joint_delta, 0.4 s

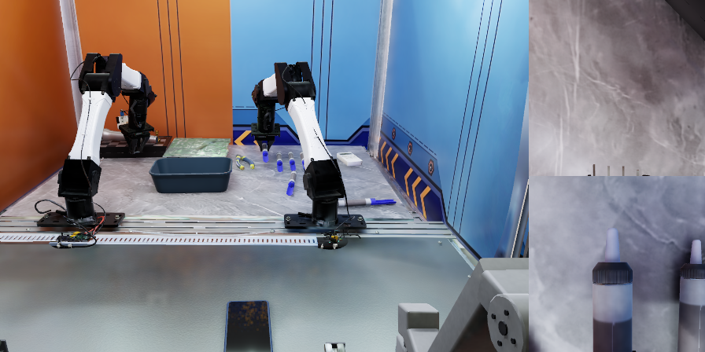R joints 18 137 117 -47 5 14, 537 -151 54, 40 3 -92, 4 -100 -2, 18. L joints -4 130 109 -62 -11 -51, 475 305 63, 15 19 -97, 74 -68 -2, 24. Camera -976 -165 491, 94 1 -34, 1 -100 0

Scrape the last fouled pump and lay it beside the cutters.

R498528483523514507482 L516526471583483533476
